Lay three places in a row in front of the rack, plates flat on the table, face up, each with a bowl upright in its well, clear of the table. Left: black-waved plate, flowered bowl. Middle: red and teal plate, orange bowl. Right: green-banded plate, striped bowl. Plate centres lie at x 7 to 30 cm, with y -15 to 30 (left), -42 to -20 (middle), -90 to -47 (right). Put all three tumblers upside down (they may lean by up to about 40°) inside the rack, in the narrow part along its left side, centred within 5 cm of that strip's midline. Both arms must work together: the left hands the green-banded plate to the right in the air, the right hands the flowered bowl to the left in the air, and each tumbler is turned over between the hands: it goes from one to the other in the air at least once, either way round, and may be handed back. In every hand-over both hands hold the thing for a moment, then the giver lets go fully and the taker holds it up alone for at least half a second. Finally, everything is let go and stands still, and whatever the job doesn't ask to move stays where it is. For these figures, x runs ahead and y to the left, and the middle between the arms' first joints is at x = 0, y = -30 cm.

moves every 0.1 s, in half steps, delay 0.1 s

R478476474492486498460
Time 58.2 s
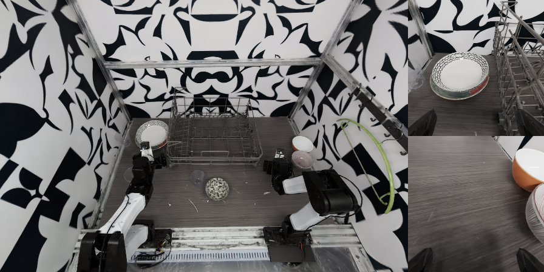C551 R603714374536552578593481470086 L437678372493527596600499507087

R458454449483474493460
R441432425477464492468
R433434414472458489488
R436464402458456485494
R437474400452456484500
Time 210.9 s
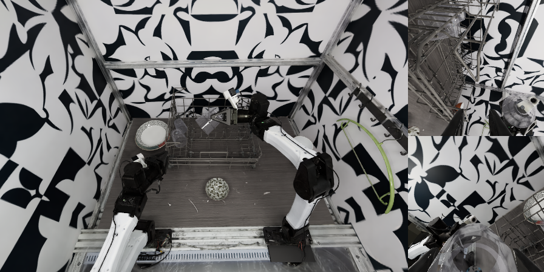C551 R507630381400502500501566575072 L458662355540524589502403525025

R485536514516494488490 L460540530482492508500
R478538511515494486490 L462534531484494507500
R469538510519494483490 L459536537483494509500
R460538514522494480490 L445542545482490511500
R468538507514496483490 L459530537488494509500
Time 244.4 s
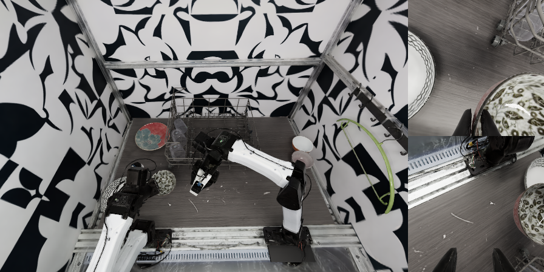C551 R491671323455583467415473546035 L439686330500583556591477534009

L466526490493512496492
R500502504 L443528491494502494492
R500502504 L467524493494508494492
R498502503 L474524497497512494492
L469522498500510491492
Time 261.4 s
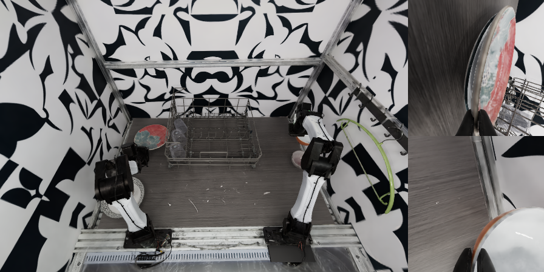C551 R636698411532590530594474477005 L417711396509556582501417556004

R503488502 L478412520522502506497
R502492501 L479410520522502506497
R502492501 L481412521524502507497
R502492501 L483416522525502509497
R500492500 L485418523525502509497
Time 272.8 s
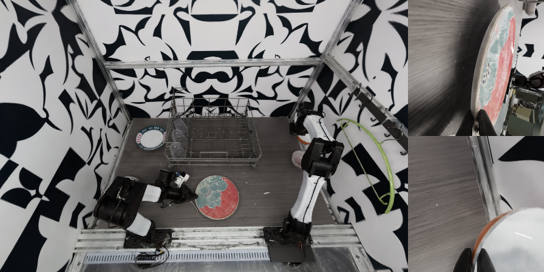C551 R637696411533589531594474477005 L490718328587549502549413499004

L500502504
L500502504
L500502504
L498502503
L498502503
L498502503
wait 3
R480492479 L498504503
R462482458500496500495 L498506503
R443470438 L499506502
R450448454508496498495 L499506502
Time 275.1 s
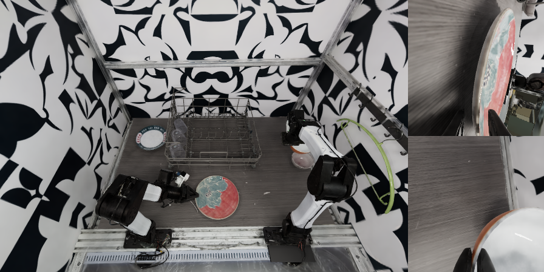C551 R615686388531588535595473485005 L490718329588548502548412499023

R440472427499496497495
R448476437
R450476438499496497495 L487490499
R449480432497496496495 L473480499
R440482423496496495495 L463470497
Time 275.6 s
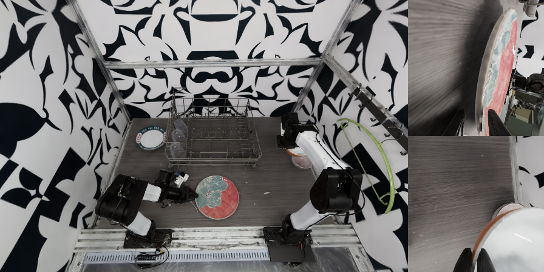C551 R604682380531588537595471489005 L488719329587549503549413501023

R450484433497496496495 L474466497
R452486434497498494495 L473462492503506499500
R450490430495498493495 L469460485499506497500
R443494422492496491495 L461452487
R455494433493496492495 L472458489500506496500
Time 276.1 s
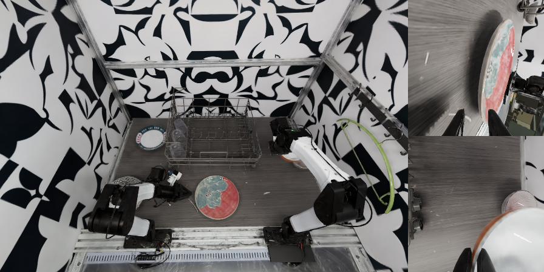C551 R591679370531587537595468497005 L480714330586551507551414502023

R460494432493500492495 L479462488499498497500
R459496431493500492495 L484462488498490499500
R446496424493498492495 L479458500498480499500
R458496435494500494495 L483470497496482500500
R463496436496504495495 L483480497490478501500
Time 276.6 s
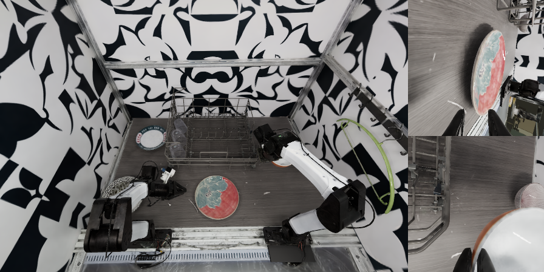C551 R577679361531588537594465506005 L475707332585551515551414502023

R462496437497506496495 L482486499487474502500
R448496434497504496495 L476482505491468504500
R459494447 L481484505491474504500
R460496452499508497495 L478488511491474504500
R454498456500510500495 L473494515489470503500
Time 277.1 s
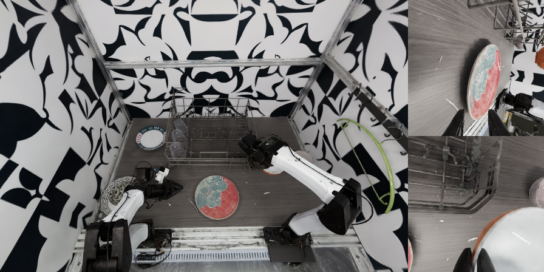C551 R565679352529589536593465509005 L471703333581552527551415511023

R441502451500508500495 L468492521491466504500
R455500458500508500495 L474492518494474503500
R458502460501510503495 L471494527495474504500
R454504460501512503495 L464496535498470503500
R439508457502510505495 L457494544500466504500
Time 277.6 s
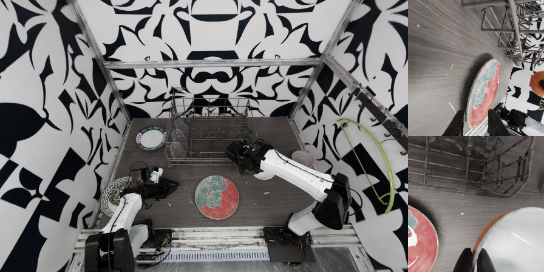C551 R552680346527589536594468508005 L466702336574555538549416525023

R452506464500508504495 L465492538503472504500
R455510466500510504495 L462494543503474504500
R450512467500510504495 L457498552503472504500
R435518464500508504495 L448500560503466504500
R449516464499506502495 L456496553505474503500
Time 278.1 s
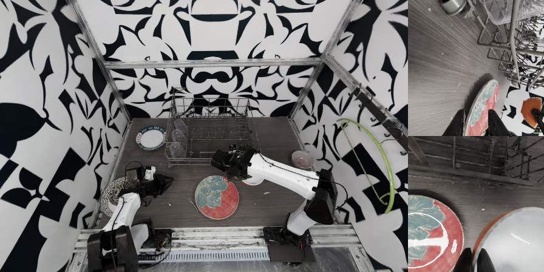C551 R538682341524589538596472506005 L459703343566557550544418536023

R451518468497506501495 L452492560509472505500
R447520472498504503495 L448494567510470503500
R435526473 L440496579509466505500
R451522473 L448490567511472504500
R448524473497500501495 L445486573513472505500
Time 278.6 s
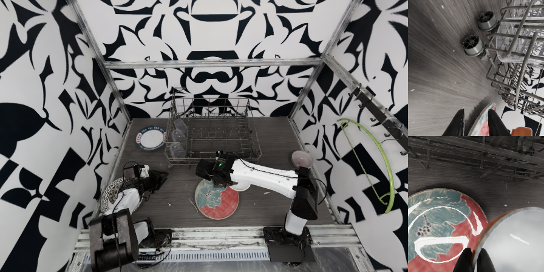C551 R524688337522590538596474507005 L450707352556558559536419546023

R447526475 L442482580515470506500
R436530475498498499495 L434484589513466505500
R451528477 L443480576512472507500
R455532477 L439476580515470506500
R457532478497500498495 L434478585515466506500
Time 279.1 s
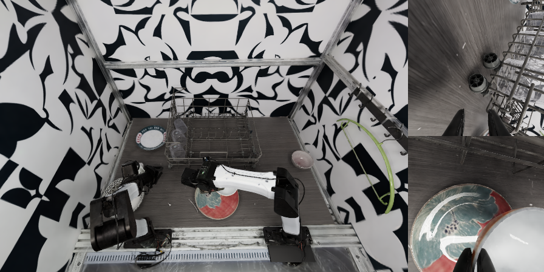C551 R511694334520590539596475509005 L442709362545558568528419551023

R448538478497498498495 L425484593513462505500
R468530480 L443480573512470507500
R486532480 L439474576514470508500
R502532485 L434476580514466508500
R505538487 L427484590512462507500
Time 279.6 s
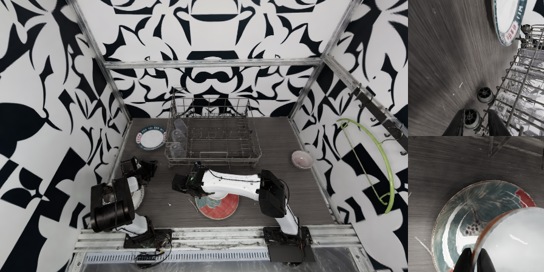C551 R502700332518590539596476511005 L433711373531558575519419555023

R510538487498502495495 L442482571510470506500
R514538487498502492495 L445478565513472505500
R516534488498502492495 L450476561513474505500
R517530486498500492495 L450480561511474504500
R519528487498500492495 L455480555509478505500
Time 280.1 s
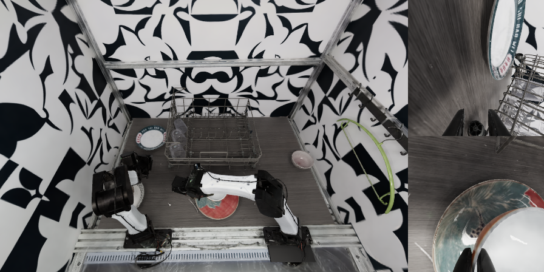C551 R501705333517590539597477510005 L424713383518558580510418557023

R519526487498500492495 L460478551510480506500
R519522487498500492495 L466478545510484506500
R519522487498500492495 L469480538509486505500
R520518486496500491495 L477480533509488505500
R521522487496500491495 L482478529509492505500
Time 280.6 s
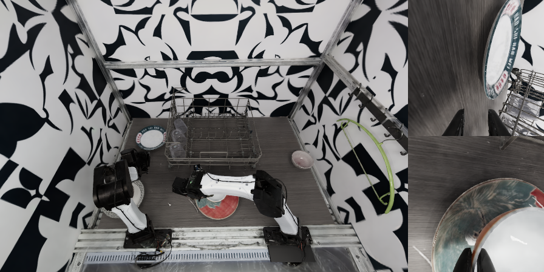C551 R500708333517590539597478510005 L419713388511557581505418557023

R521526487496500491495 L486478524509494505500
R521530487497500489495 L488478521509496505500
R521528487497500489495 L491478520509496505500
R521522487496500491495 L491478520509498505500
R521516487498500492495 L492482518507498504500
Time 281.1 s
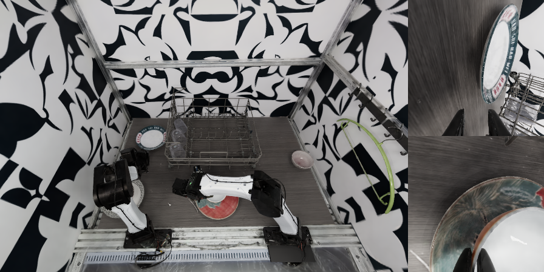C551 R500710333517590539597477510005 L418713389509556582504417556023

R521512487498500492495 L493488512
R521512487498500492495 L497496505
R521512487498500492495
R520510486495502493495
R516508488494502494495
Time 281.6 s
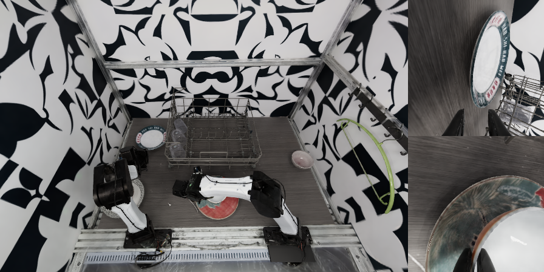C551 R501711332518589541596475511005 L417710391507554584505416554023

R514506487493502496495
R511508488495502497495
R510506490495502497495
R508506491494502499495
R508504491494502499495
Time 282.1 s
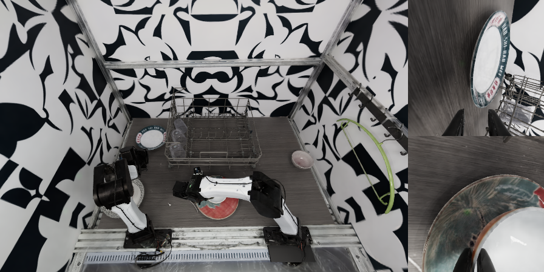C551 R501711332519589541596474511005 L417711391507554584505416554023

R507504492494502499495
R503502495494502499495 L499510511
R501500498 L493518521
R501500498496502500531 L490522531
R500500500496502500531 L489518533
R501498503498502499522 L492512535
R501496507 L493510533503500499500
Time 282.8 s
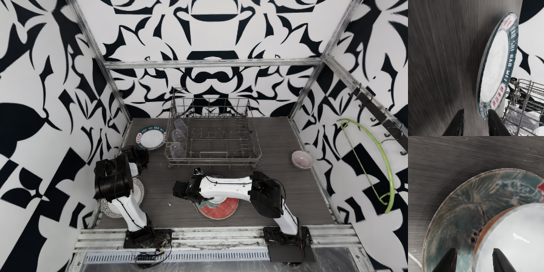C551 R501712331519591538596475511035 L415716395507556583504417556023

R501496510 L497508530
R501494510 L500510528
R496476503 L503510527
R490456494 L508512527
R486440488 L505506519
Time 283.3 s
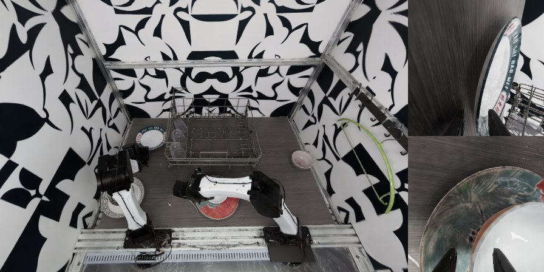C551 R502711331520591537596475511035 L414719401507556583504417556023

R488434480 L505500512
R493434475 L502496505502500501488
R495432472 L503496504502500501488
R500452479 L503496504502500501493
R505474487 L503496504
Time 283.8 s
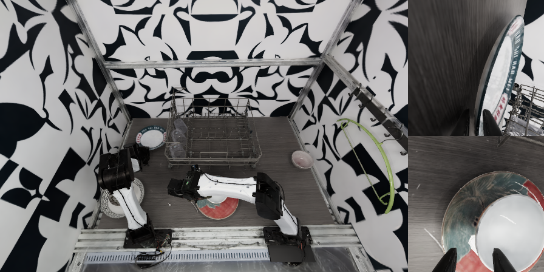C551 R498700328518591538597476510035 L414719402508556583504417556012

R508490493 L503496504502500501488
R505494496 L503498502502500501488
R499494497
R498494499
R497496498
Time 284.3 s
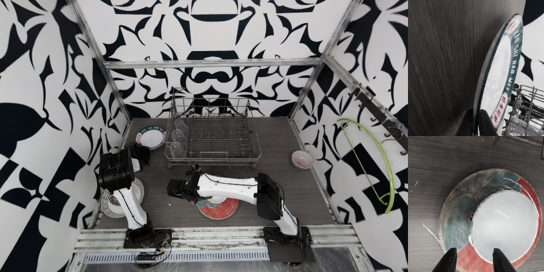C551 R499698327520591537596474510035 L415719403507556583504417555005

R496496500
R496496503
R498496503 L500486500
L500474500
L500456500
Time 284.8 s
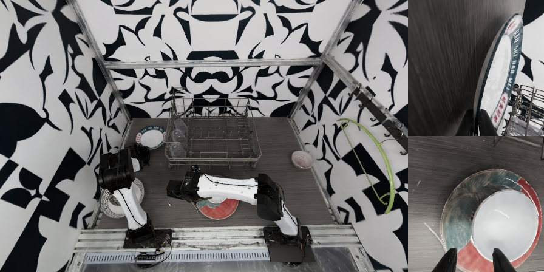C551 R499697326520590538596474510035 L415719403507556583504417555005

L500440500
L500432500
L499426506
L498424512508500502496
L496420516512500502496
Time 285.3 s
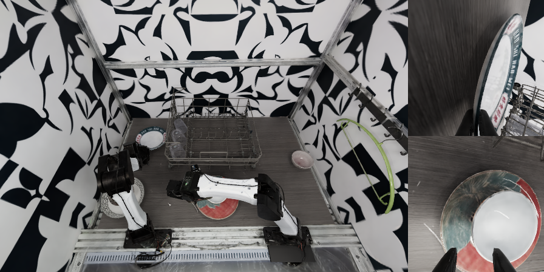C551 R499697327520590538596474510035 L415717400507560580503420560005

L496418519514502503496
L495416520516502504496
L495412525518502505496
L494408527519502506496
L493408528522502506496
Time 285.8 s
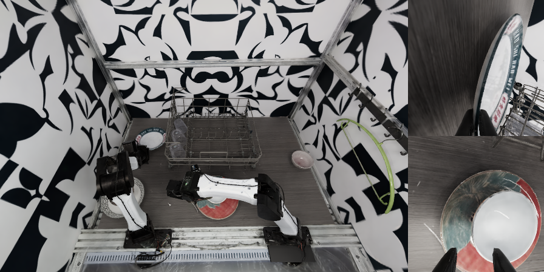C551 R499697327520590538596474510035 L415716399508563577501423563005

L493410528524502507496
L494414531524502507497
L494416531524502507496
L494416531524502507496
L494416531524502507496
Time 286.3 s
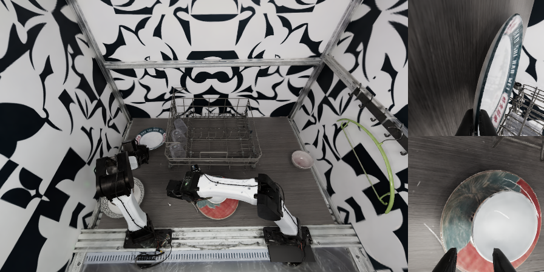C551 R499697327520590538596474510035 L415715399507564577501423564005

L495422529524502507496
L496442523518502505496
L499472513510502503496
L503496504
L503506499
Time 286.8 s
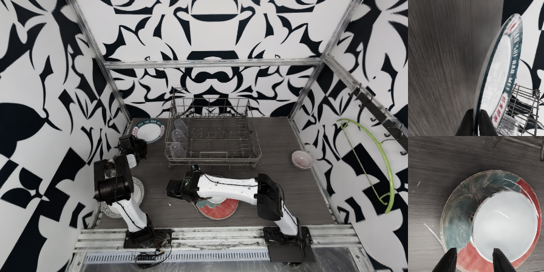C551 R499697327520590538596474510035 L414704403506556583503417555005

L504506497
L504508497
L504506497
L504506497
L501506498
L501506498
L501506498
L501506498
L501508498
L501508498
L501508498
L500508496
L500508496
L500508496
L501508498
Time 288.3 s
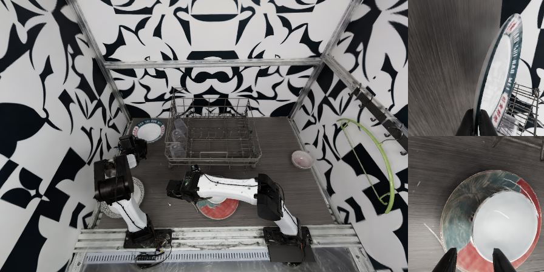C551 R499697327520590538596474510035 L414703403506555583504417555005

L501506498
L500504500
L500504500
R503492479501490498500 L497478485
R506482460502478497500 L495450472
R511474444505470496500 L493426459
R515462437506466497500 L495402451
R512448442508466502500 L489392450
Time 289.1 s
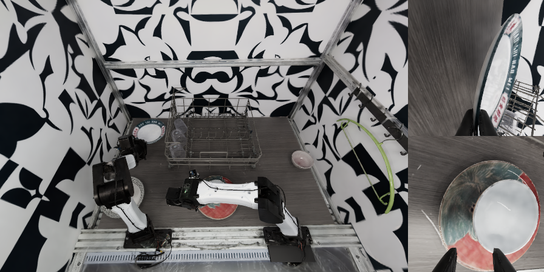C551 R500698320520589540593470520035 L415699400507556582504417556005

R513444448510466503500 L488400447
R515448453509466500500 L492412445
R516452459511466497500 L496412445495502497496
R516454463509466496500 L497404448
R520454472511466492500 L505398446499506497496
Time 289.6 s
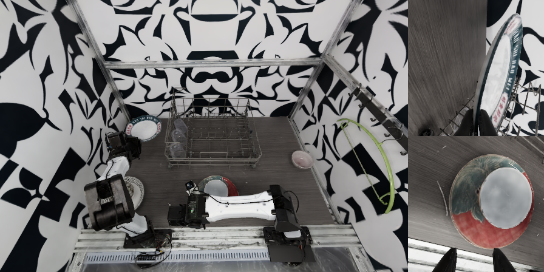C551 R500691308511588547587469539035 L414683391507556583504417555005

R522450480512466491500 L514396443500508496496
R522448485514466492500 L522400441499512493496
R525448493515466490500 L535410437499516490496
R523448499516466488500 L544418433498518487496
R522448506516466488500 L553424431498520487496
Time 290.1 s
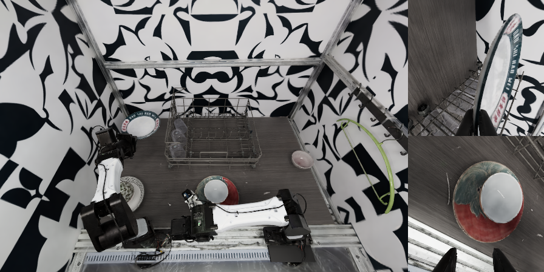C551 R502684303505584554575462554035 L416667383512554583505416554005

R520448514517468486500 L564430431499524486496
R520446518517468486500 L571434430500528484496
R520446522517468486500 L577440429501530482497
R517442523519466487500 L583446430500532484496
R517440523519466487500 L589450428501534487496
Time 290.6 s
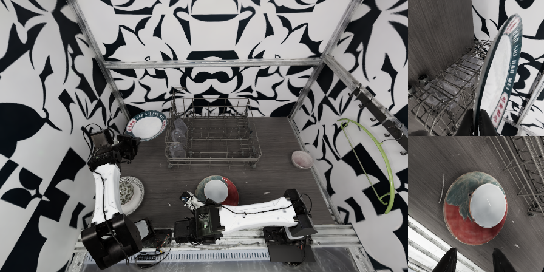C551 R504677305501579561560451563035 L426658372527553581507415553005

R516442525519466487500 L590452429500534488496
R516444525519466487500 L598458429500536491496
R516446525519466487500 L598462427501536494496
R517446523520468486500 L596466428500536496496
R514446524519468487500 L594474427500536500497
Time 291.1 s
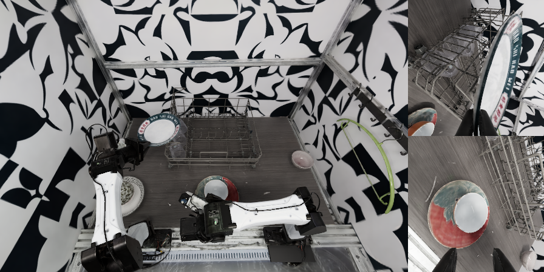C551 R506669309495574567541440569035 L441652362543551575515414549005

R511448525520468488500 L593482428499534502496
R511448525519468490500 L591486427498534503497
R509448525519468490500 L586490429497532505496
R508446527518468492500 L578500431495528509497
R506448526518468492500 L573506435496524511496
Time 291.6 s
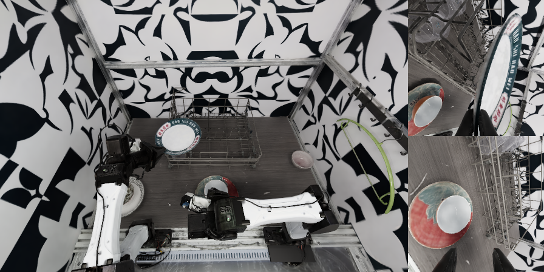C551 R507661312489568573520430569035 L460649352559549564529413541005

R506448526518468492500 L570508436495522513496
R504448525518470492500 L565508438495520513497
R502452524517472494500 L554512445493516512497
R501460519514478496500 L533514461492508509496
R503458520515474494500 L508510477493498508496
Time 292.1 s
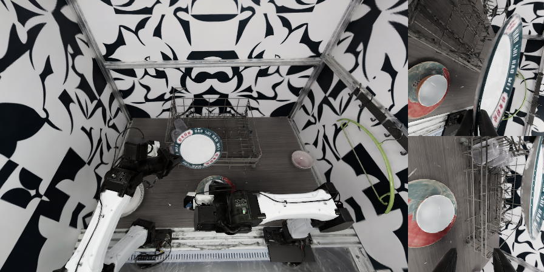C551 R509654316481563575501423564035 L477649341568553551543415530005

R502454522516472495500 L491506488493492505496
R503452523516472495500 L486506492494490503496
R502458517513480501500 L487504490495492502496
R498464515511482501500 L490502490495494502496
R498472512511484501500 L491502488495494502497
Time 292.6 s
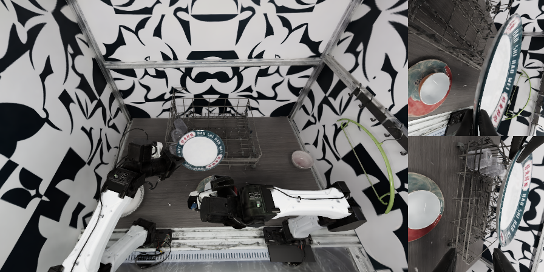C551 R510648319473559576486420558035 L478650340567555551545416531005

R499472513509486500500 L492502489495496502496
R500468512510486503500 L495500493
R500466512509486505500 L497498496
R500466512508486507500 L498496499
R500470509505488507500 L500492500
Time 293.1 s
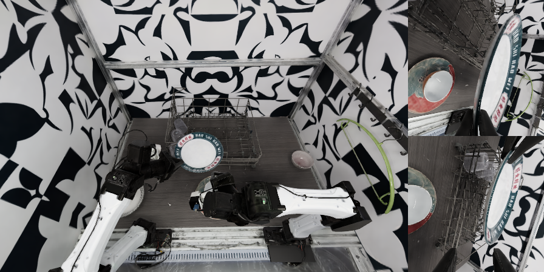C551 R510645321470557577476418551035 L477651339565557550545418535005

R497478505502492508500 L501492503
R496486503500494509500 L501490503
R495488502499496511500 L501492503
R496488500498498512500 L501494503
R496490500498498512500
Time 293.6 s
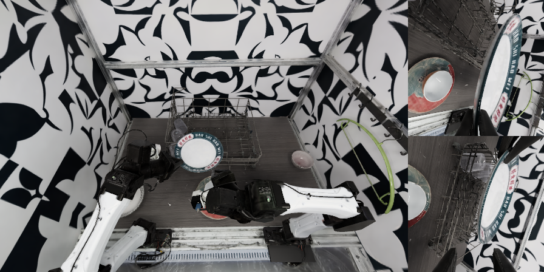C551 R510643322468555577473417548035 L477650339565557550545418534005

R497490501498498512500
R497492501498498508500
R497496501
R497500498
hold
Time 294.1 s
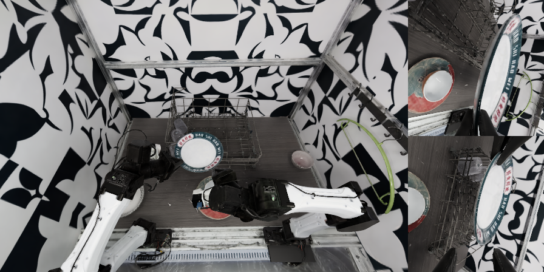C551 R510641322464554576477416549035 L477650339565557550545418534005

hold
hold
R490512513501502503500
R483520527500502504500
R477526537
R475522536501498507500
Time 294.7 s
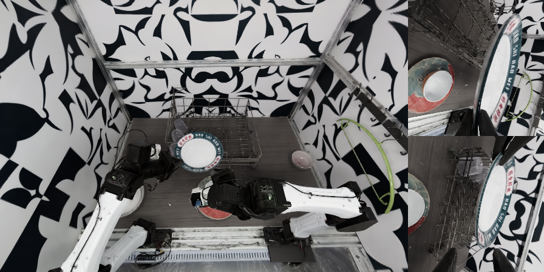C551 R509644324465554576478416550035 L477650339565557550545418534005

R476512523501496507500
R477512517500496504500
R479504513502496505500
R482508515
R487510511
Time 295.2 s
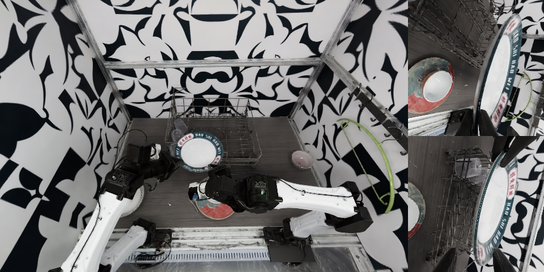C551 R506647329464554576480416550035 L477650339565556550545417534005

R487508511
R487510511
R488514514
R488518514
R488514509
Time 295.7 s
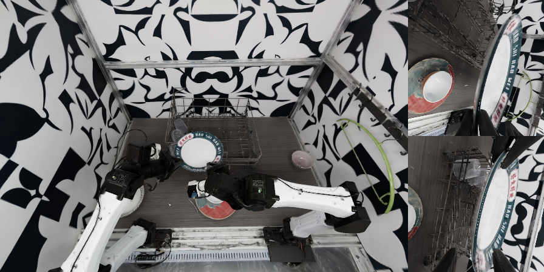C551 R505648332463553576480415549035 L477650339565556551545417534005

R487510507
R489510503
R492512502498500499477
R492512502498500499477
R494512503499500497487
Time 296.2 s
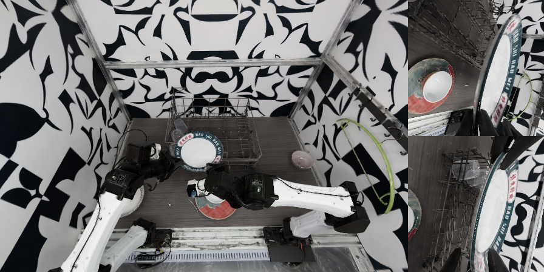C551 R504648332462552576481415549018 L477650339565556551545417534005

R495510502
R497508501
hold
R500500500500500500488
R500500500500500500488
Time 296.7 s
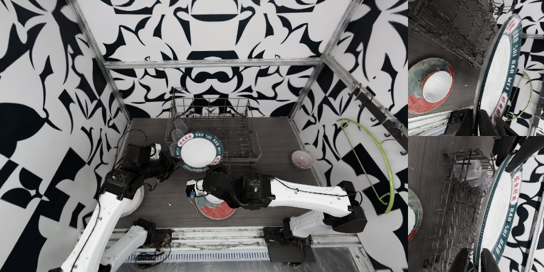C551 R504650333463553576480415549008 L477650339565556550545417533005

R500500500500500500496
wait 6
L500500500499498497532
L500500500499498497533
L499504497497498501523
R503490502 L494516494493498505500
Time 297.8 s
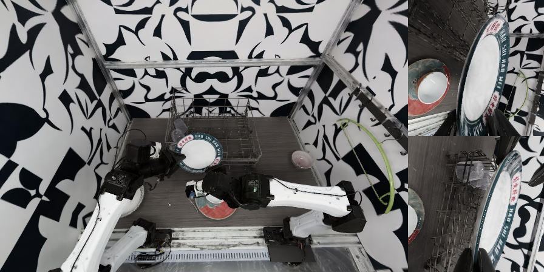C551 R503651332462554575479416550005 L478648339567553552543415531036

R503490502 L494516494493498505500
R503490502 L494516494493498505500
R503490502 L475500479493498505500
R503492502 L453484465494498506500
R503490502 L439470450495500504500
R502490501 L438466440495504504500
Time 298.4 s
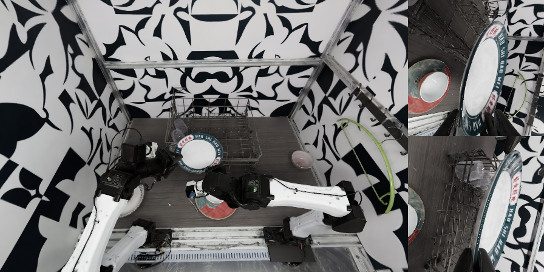C551 R503651332463555575478416550005 L473644338565553554542415532037

R530494512501518503496 L467494445490510506500
R556496522502532505496 L493520455484514505500
R561496525502534505496 L510542466480516503500
R578494532503542506496 L507538479480510503500
R592492533503548506496 L503534486483508502500
